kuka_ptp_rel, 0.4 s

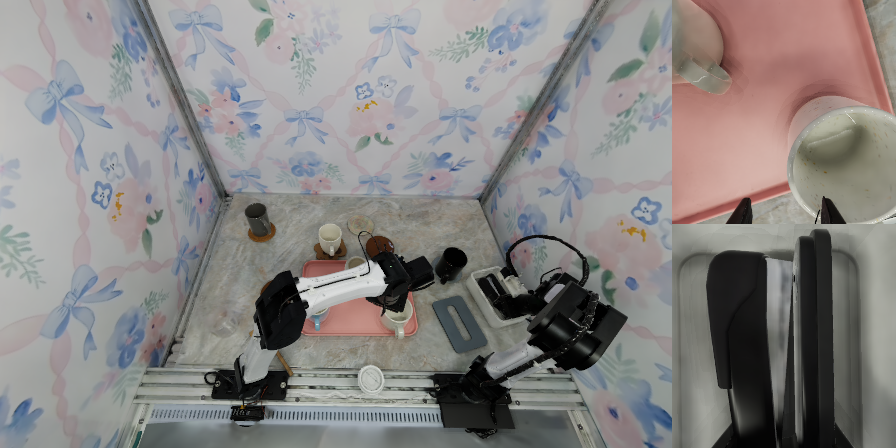R joints -47 94 46 -30 -23 -60, 249 -480 26, 42 11 -90, 26 -97 0, 43. L joints -66 114 102 -68 -12 -44, 204 -66 137, 24 -7 -97, -35 -94 -2, 36. Camera -133 79 902, 63 0 -78, 1 -100 1

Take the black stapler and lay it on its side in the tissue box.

R: PTP_REL {A1 -0.05, A2 0.01, A3 0.00, A4 -0.03, A5 -0.02, A6 -0.05}
R: GRIP(0.0)
L: PTP_REL {A1 0.11, A2 1.02, A3 -4.44, A4 7.22, A5 0.17, A6 0.09}
L: GRIP(35.8)
